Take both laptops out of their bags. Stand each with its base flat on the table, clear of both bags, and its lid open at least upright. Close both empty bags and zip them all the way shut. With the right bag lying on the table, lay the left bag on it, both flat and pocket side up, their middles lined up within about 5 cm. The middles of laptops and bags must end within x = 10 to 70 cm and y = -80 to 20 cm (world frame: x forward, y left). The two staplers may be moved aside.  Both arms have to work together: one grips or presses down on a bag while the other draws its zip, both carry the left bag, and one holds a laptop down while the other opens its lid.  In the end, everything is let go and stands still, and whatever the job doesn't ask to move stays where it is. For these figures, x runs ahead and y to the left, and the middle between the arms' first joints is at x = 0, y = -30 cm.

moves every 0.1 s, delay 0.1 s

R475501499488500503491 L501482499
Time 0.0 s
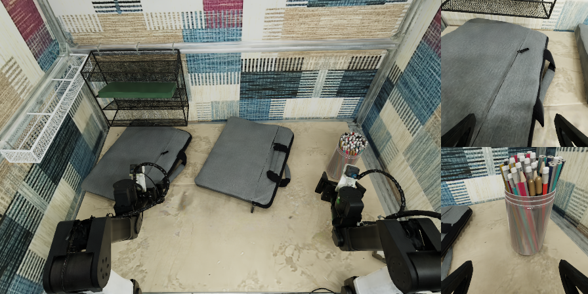C550 R596692377528524593595505471092 L431702381507547588600493496093

R449502498476500507491 L502463498
R430499497466500509485 L514453490494501501500
R433508491458504509490 L526452483488502503500
R442529480449507506485 L542472467476504504500
R442540472445508504490 L548494452465503505500
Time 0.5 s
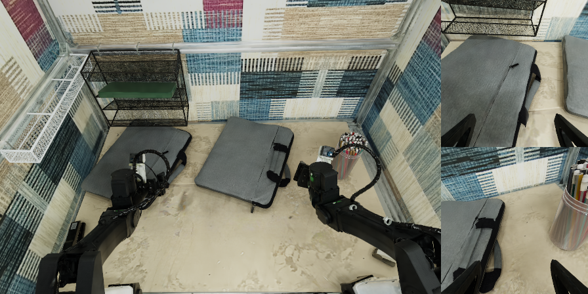C550 R567684384515550585597512477070 L440682378511549587599495490093

R440539469444507503486 L547507442458501506500
R441531467446506503490 L545508437457499508500
R444525465448506504485 L541503435458498509500
R443521464448505505490 L539502435458497510500
R466518464461504502495 L537501435458497511500
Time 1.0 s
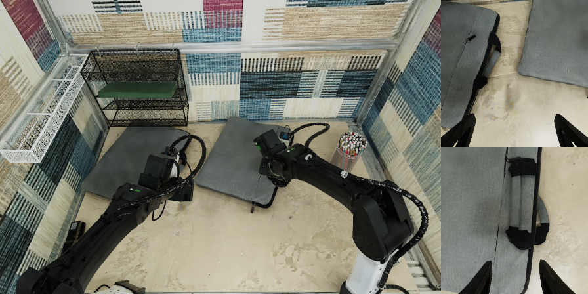C550 R535690385507590544595507471046 L467677360515581556598495480093

R490515464473503499500 L535499434459497512500
R510512465482503496500 L516501449470495511500
R510506478489502496500 L498503465481494509500
R506503487493501497500 L485505477489493506500
R505502491495501497500 L488501487493495504500
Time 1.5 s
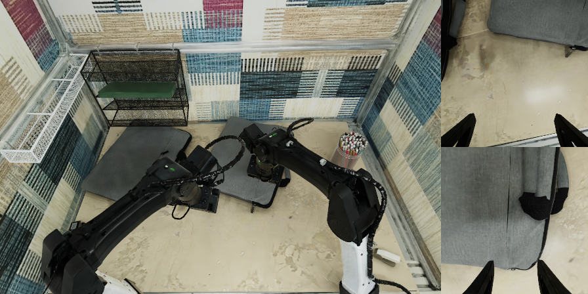C550 R532694377507597524595502468046 L477677345507596527598499480093

R503501495497500498500 L492499493496497502500
R501501498 L494498495498497502500
R500502500 L496498498
R499502501 L498498500
R499502501 L499498501
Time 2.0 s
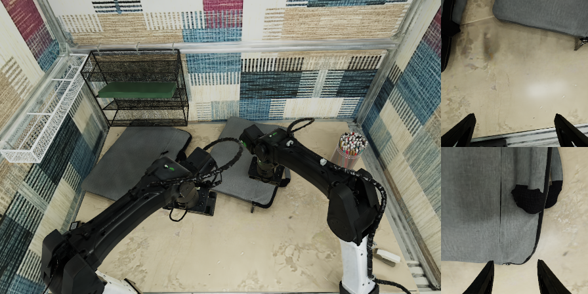C550 R533694376508597521594499467046 L476677343504597524599500483093

hold
hold
hold
R507503519
R514506536499500500500
R519509550
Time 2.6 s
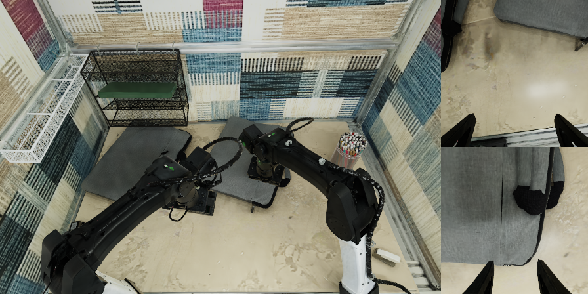C550 R532694378508597521595499468046 L475677343504597524599500484093

R527510555497500500500
R528510551496499500500
R525509548496497500500
R523510543497496501500
R523511539497496501500
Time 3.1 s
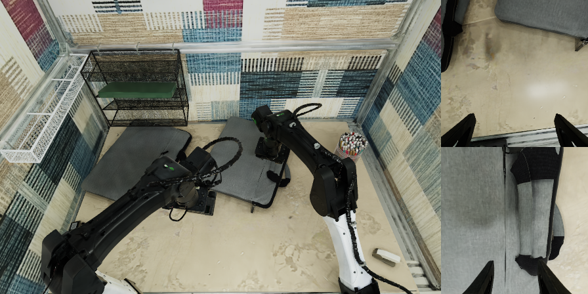C550 R542698404506597522594502465046 L475677343503597524599501484093

R521517531498496501500
R519522525499497500500
R513518510498497500500
R507510505
R502510503499498500500
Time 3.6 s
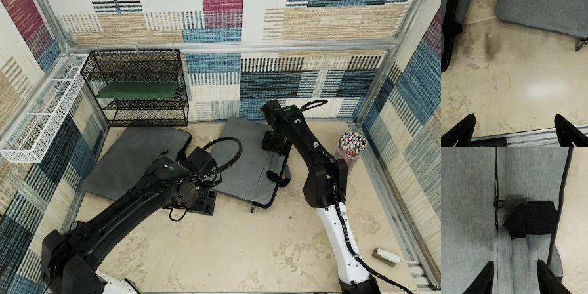C550 R548705414505598521594502467046 L475677343503597524599501484093

R502516503498499500500
R502519502
R502520502497500500500
R502517502
R502515503498500500500
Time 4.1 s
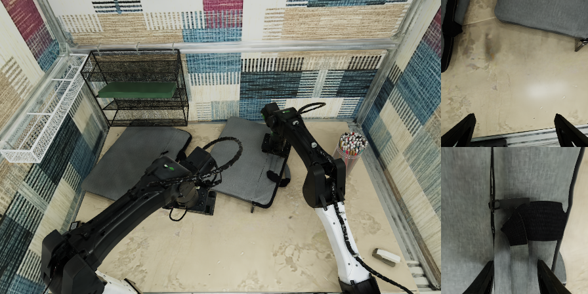C550 R548709414506598519594501467046 L475677344504597525599500484093

R503513503
R503516503
R503516501
R503515500
R504515500
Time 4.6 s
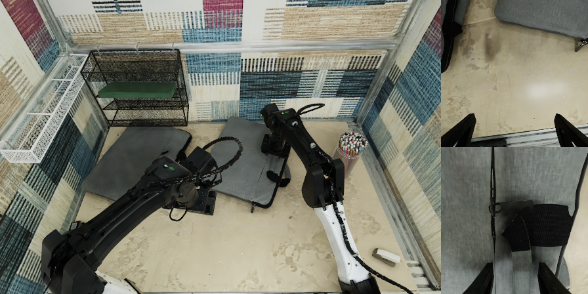C550 R547710414506598519594501467046 L475677344504597525599500484093

R503515500
R504515500
R504515500
R504515500
R504515500
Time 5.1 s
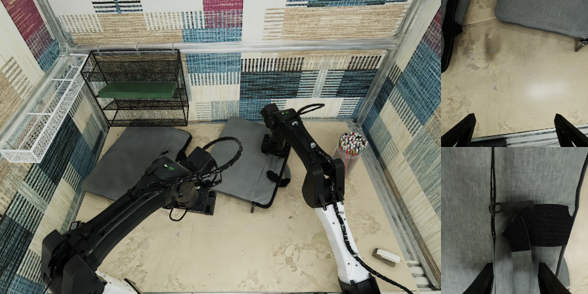C550 R547710414506598519594501467046 L475677344504597525599500484093

R504515500
R504515500
R503515500
R504515500
R504515500
R504515500
R504515500
R504509500498500499495
R503503500499500500495
R504504500499500500460
R504505500498500500460
R502505500499500501480
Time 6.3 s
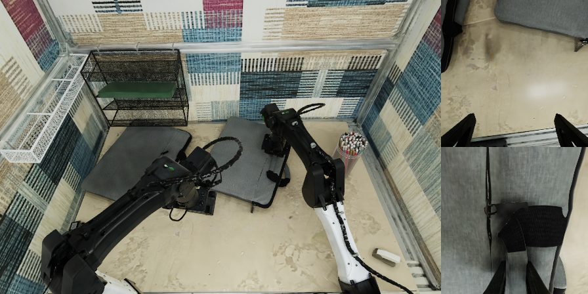C550 R548710414507598519595500467018 L475677344504597525599500484093

R500505500499500501484
R500505500499500501484
R501505500499500501484
R500505500
R500505500
R500505500
R500505500
R500504500
R501505500
R500504500
R500504500
R500504500
R500504500
R501504500
R501504500
R500504500
R500504500
R500504500
R499503491499498501490
R497501481499497501490
R495500470499495501490
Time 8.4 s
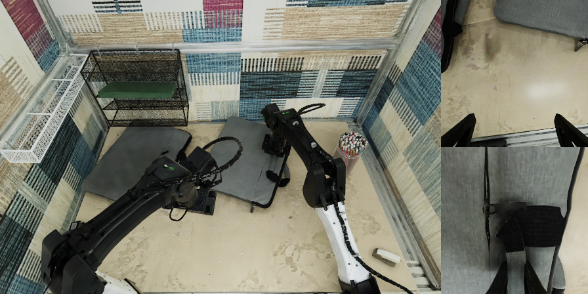C550 R548709414505598521595502468018 L475677344504597525599500484093

R494500463498494499490
R491501454497492498490
R487501447496489497490
R484501440495487497490
R482501437495486498490
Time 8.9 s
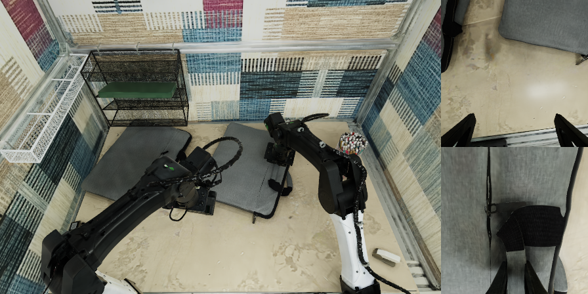C550 R548709401504597524595503470018 L475677344504597525599500484093

R482501437495486498490
R482501437494486499490
R483500440494486499490
R484500442494487499490
R486500448494488499490
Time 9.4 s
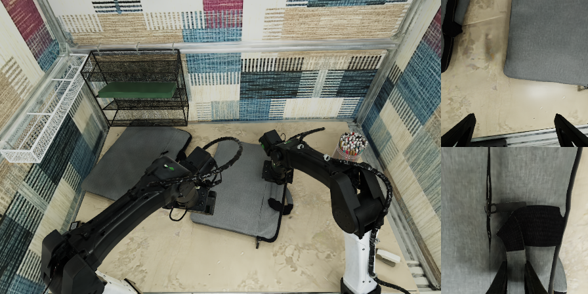C550 R543710382503597525598502481018 L475677344504597525599500484093

R487500453494489499490
R489500456494490499490
R490500457494490499490
R492500464494491499490
R494500472494493499490
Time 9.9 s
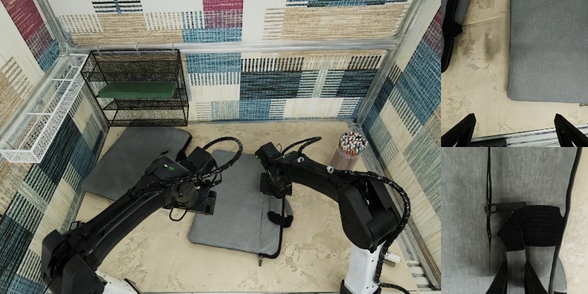C550 R540710372501597525599502487018 L475677344504597525599500484093

R495500479494494499526
R496500480494495499526
R497499481494495499521
R503500483494497497500
R503500485495498498500
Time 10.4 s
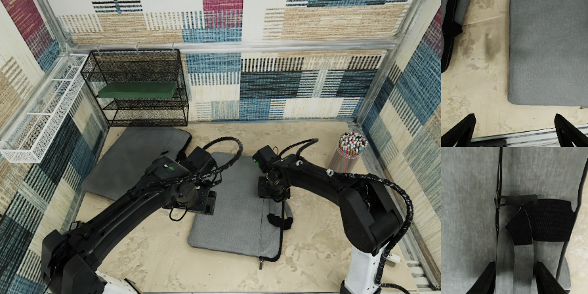C550 R539710369500597523600502491042 L475677344504597525599500484093

R502499490497499499500
R501499494
R501499498
R500483492 L516508498496501495481
R499467484 L533516496492501491481
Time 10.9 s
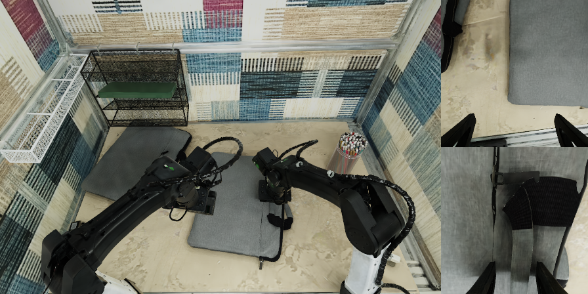C550 R539710366500598519600502493042 L476677344504597525599500484088

R497457475 L547523495489502487475
R494451476506502501500 L555526494487502485485
R491462468511505502500 L557524494488501482477
R489476459515507501500 L558522494488500481484
R489490451518510499500 L559522494488500481477
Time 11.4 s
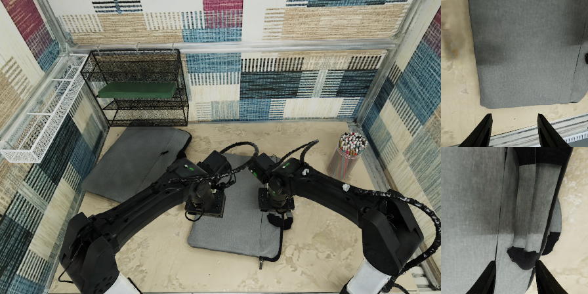C550 R536699346502599517600499498042 L492686342519598511597483482045

R487495452521512500500 L559524493487500482485
R485496457523514502495 L559524492486500482477
R484495459524516504495 L559523493486500481485
R482494459525517505495 L560521493487501481477
R482495457524518506500 L561520493487501480485
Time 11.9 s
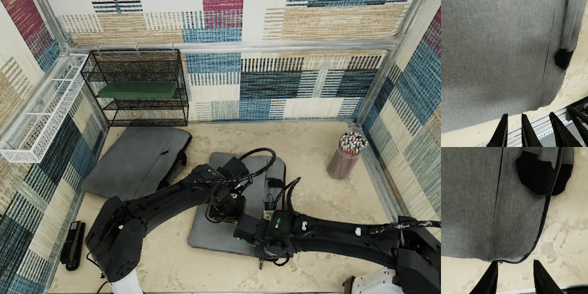C550 R531701317509594532600492496037 L512697339536593495592464486004

R483497455524518506500 L546511495491501485500
R485500454523519505500 L531502498494500489500
R486496475519517507500 L518494500497500492500
R486490496514515510500 L513493501498500494500
R489488511510512510500 L509496499498500496500
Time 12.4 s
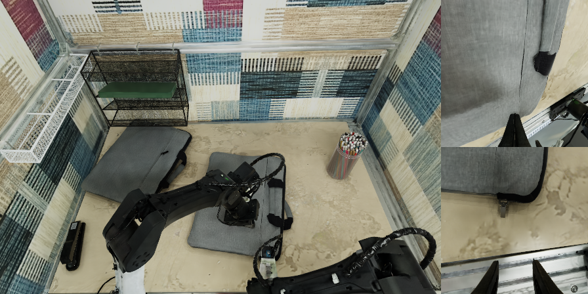C550 R528704296515587548599491486036 L521700338546588488588453488000

R489488513508508508500 L507497499498500497500
R488490512507505507500 L506499500
R487490511506503507500 L504501499
R489493509505502506500 L502502499
R493496506503501503500 L500502499
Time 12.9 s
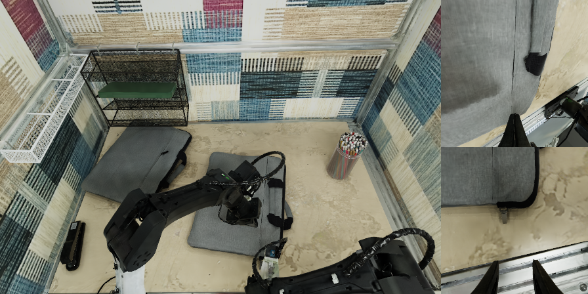C550 R526702299514585551598497479036 L523699338548587487586450489000

R495498503
R496499501
R498501500
R499502499
R499502499
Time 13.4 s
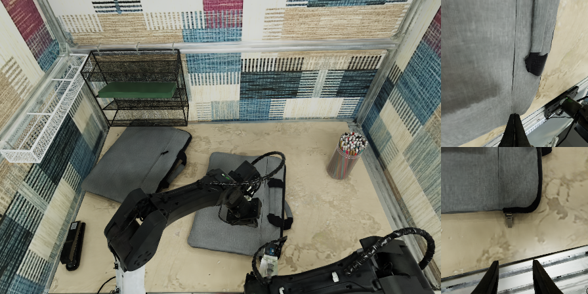C550 R525701300512584553598499478036 L523700338548587487586450489000

R499502499
hold
hold
hold
hold
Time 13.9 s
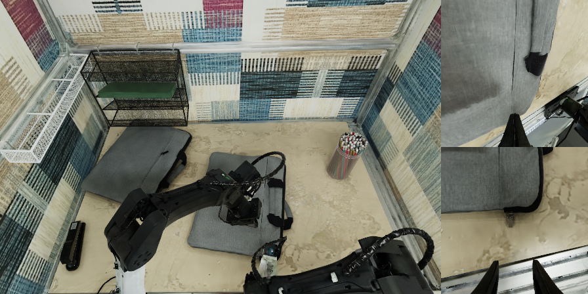C550 R525701300512584553598500478036 L523700338548587487586450489000

R501509509 L501507508
R502517518500501500500 L502514516500502500500
R504524525 L503518520
R504525524500500499500 L502517520501503499500
R500519518 L501509516502503498500
R498517513 L502504511502503498500
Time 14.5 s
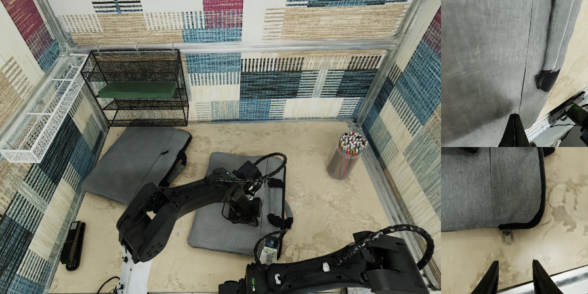C550 R527708308515585551597499474036 L524707342546588484587452489000

R498516510501498501500 L502503507502502498500
R500515509 L501504505502501498500
R501514508 L499506504
R501511507 L498508502
R502510506 L497511501
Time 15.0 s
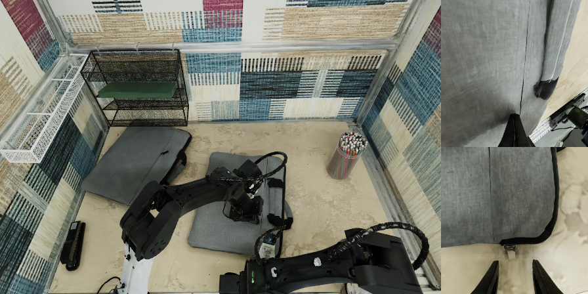C550 R526713311514585551597500474036 L526707344548587486586451487000

R502508505 L495512499
R503505507 L495514499
R503503508 L495514499
R505502509 L495514499
R504501506 L494512498
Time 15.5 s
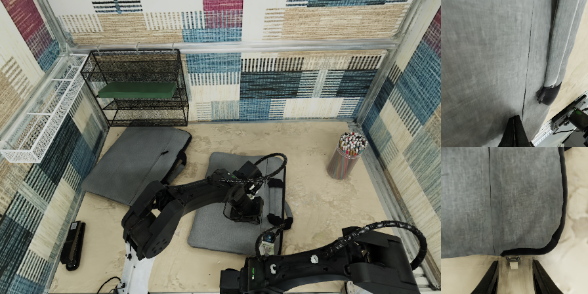C550 R526715313513585551597500474036 L526710344548587486586450486000

R504501503 L494510498
R503500502 L493510498
R503500501 L492510498
R504500501 L492510498
R504500501 L492510498
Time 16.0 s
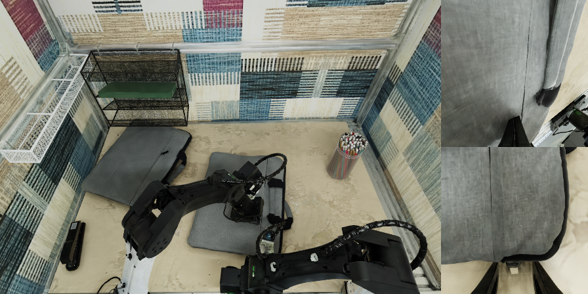C550 R526715314513585551597500475036 L527710344549586486585449486000

R503499501 L492510498
L492509497499500503500
R499498501 L493509497499500504500
R499498500 L493509497499500504500
R499498500 L492509497499500504500
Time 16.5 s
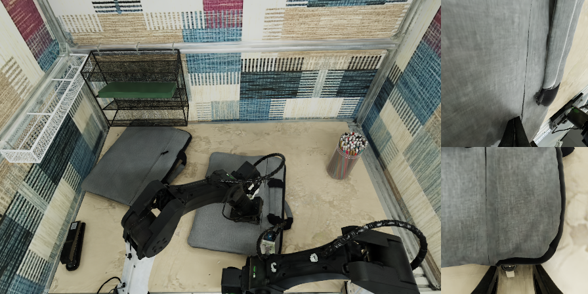C550 R528716314514584552597499476036 L527710344551585485584447486000

L492509497499500504500
L493509497499500504500
L493508497499499505500
L493509497499499505500
L492509498499499505500
L492508498499499505500
R498501498500500500489 L492508498499499505500
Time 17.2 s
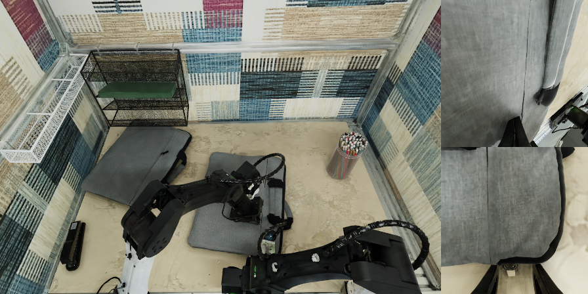C550 R527715314513584552597500476036 L527710344552584485583447485000

R496501497500500500489 L493508497499499505500
R497501498500500500494 L492508497499499505500
R497501499 L492509497499499505500
R497501499500500500475 L492509498499499505500
R497501499500500500475 L492508498499499505500
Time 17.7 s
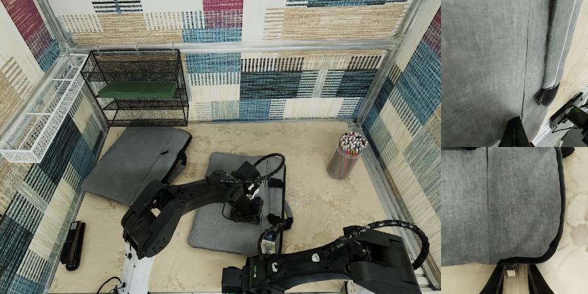C550 R527715314514584552597499475010 L527710344552584485583447485000

R497501499500500500491 L492508498499499505500
R497501499500500500492 L492508498499499505500
R497501499500500500492 L493508497499499505500
R497501499 L493509497499499505500
R497501499 L492509497499499505500
R497501499 L492509498499499505500
R497501499 L492508498499499505500
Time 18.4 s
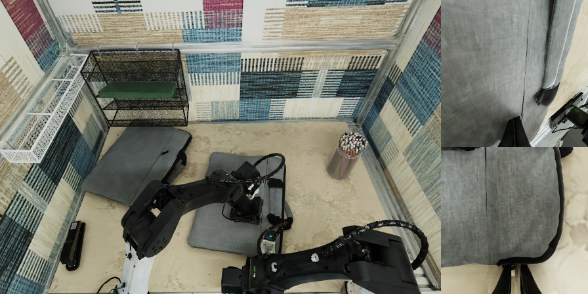C550 R527715314514584552597500474010 L527710344552584485583447485000

R497501499 L492508498499499505500
R497501499 L493508498499499505500
R497501499 L493508497499499505500
R497501499 L493508498499499505500
R498501499 L492508498499499505500
L492508498499499505500
L493508498499499505500
L493508498499499505500
L493508498499499505500
L493508498499499505500
L493508498500499505500
R508500498500492500492 L493508498500499505500
R516500496501484500492 L492508499500499505500
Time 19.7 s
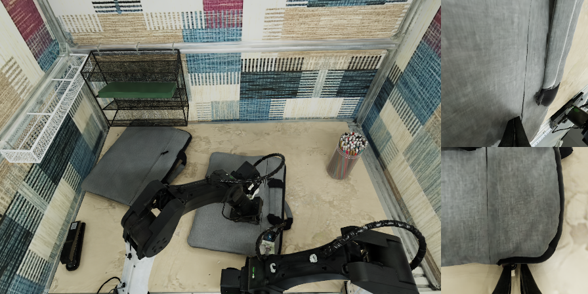C550 R527715314514584553597499475010 L527710344551584485583447485000

R522500495502478500492 L492508499500499505500
R526500495501477500492 L492508499500499505500
R523500496501476499491 L492508499500499505500
R520500497501476500491 L492508499500499505500
R518500499501475500492 L492508499500499505500
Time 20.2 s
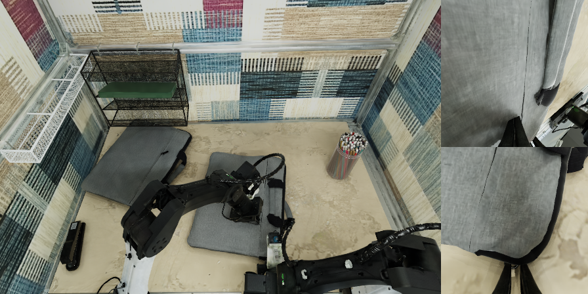C550 R534715313495582557600500509010 L527710344551584485583447485000

R518500500501475500491 L492508499500499505500
R516500502500475500491 L492508499500499505500
R517501505500476499491 L492509500500499505500
R516501508501476499492 L491509500500498506500
R515501508501475500491 L491508501500498505500
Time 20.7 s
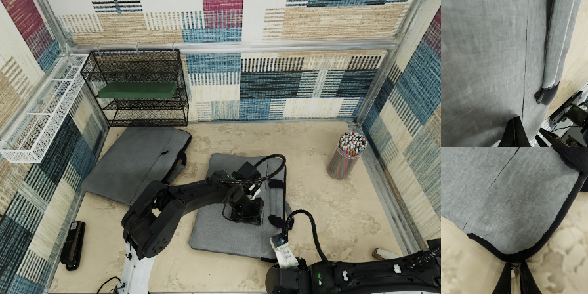C550 R539715313475581553591500542010 L528710344552584484583446485000

R512501510501474500491 L491508501500498505500
R510501510501474500491 L491508500500498505500
R506500511502472501492 L491508500500498505500
R504500512502471502491 L491508500500498505500
R502499516502471503491 L491508500499498505500
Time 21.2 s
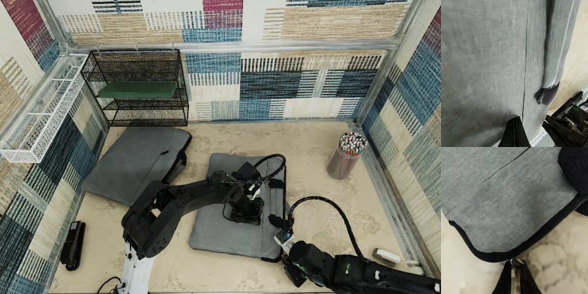C550 R545715319461581543574500567010 L528710344552584485583446484000

R500499519502472504491 L492508500499498505500
R496498512502479504491 L491508500499498505500
R495497504502486504491 L491508500499498505500
R496497498502492504492 L492507500499498505500
R497499496501495503492 L492507499499499505500
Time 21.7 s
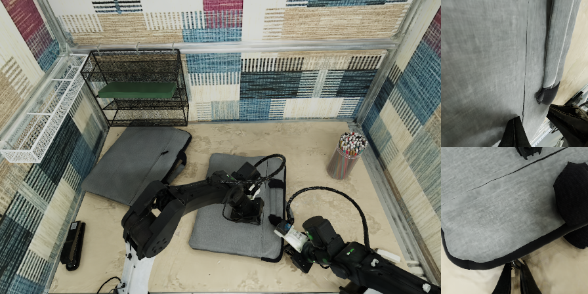C550 R546715325453581536560499580010 L528710344552584485583446484000

R497499497500497503492 L492507499499499505500
R497499497500498504492 L492507500499498505500
R498500497500498503492 L492507500499498505500
R498500497500498503492 L492507500499498505500
R498500498500499503492 L492507499499499505500
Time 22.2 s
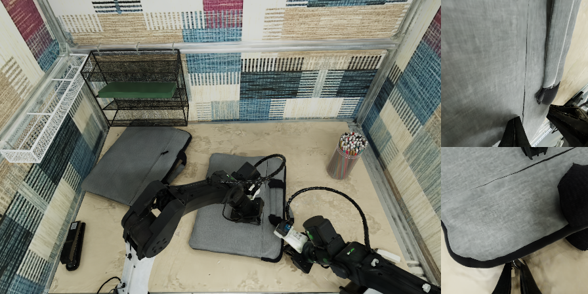C550 R546715325452581534557499582010 L527710344552584485583446484000

R498500498500499503492 L492507499499499505500
R498500499499500503492 L492507500499498505500
R498500499 L492507499499498505500
R498500499 L492507500499498505500
R498499499 L492507500499498505500
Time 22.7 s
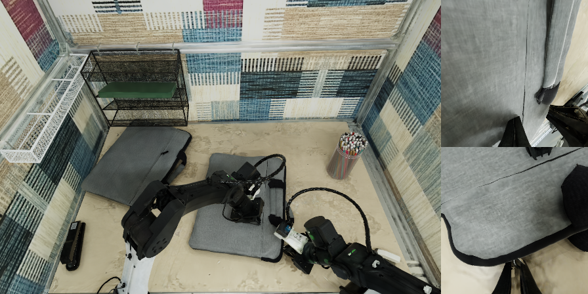C550 R546715324451580534556499583010 L527710344552584485583446484000

L492507500499498505500
L492507500499499505500
L492507499499499505500
L492507500499498505500
L492507499499498505500
L492507499499499505500
R502499509499496502492 L492507500499498505500
R507499519499490501492 L492507500499498505500
R506496530500485502492 L492507499499499505500
R507495535500482500492 L492507500499498505500
R507495535500482499492 L492507499499498505500
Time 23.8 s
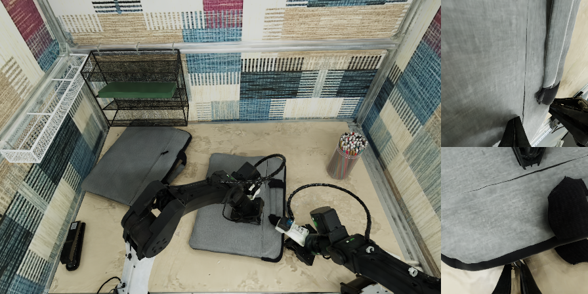C550 R547715332444578527545501589010 L528710344552584485583446484000

R507496534500483499492 L492507499499499505500
R508498531499486498492 L492507499499499505500
R508497532499488498492 L492507499499498505500
R507498522499493498492 L492507499499498505500
R505498512499497498492 L492507499499499505500
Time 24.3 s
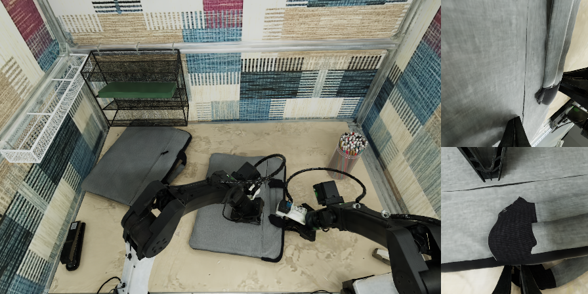C550 R549715346440578517528501596010 L528710344552584485583446484000

R504498503 L492507499499498505500
R504498502 L492507499499498505500
R504498502 L492508499499498505500
R504498502 L492507499499499505500
R504498503 L492507499499499505500
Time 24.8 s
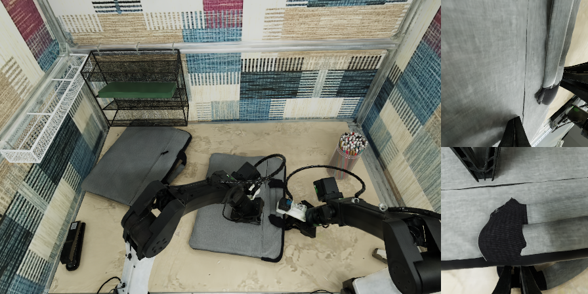C550 R549715346440578516526500597010 L528710344552584485583446484000

R504498503498501499491 L492508499499498505500
R503498503498502499491 L492508499499498505500
R503498502498503499492 L492508499499499505500
R502499501498503499492 L491508498498499505500
R502499501498503499492 L491508498498498505500
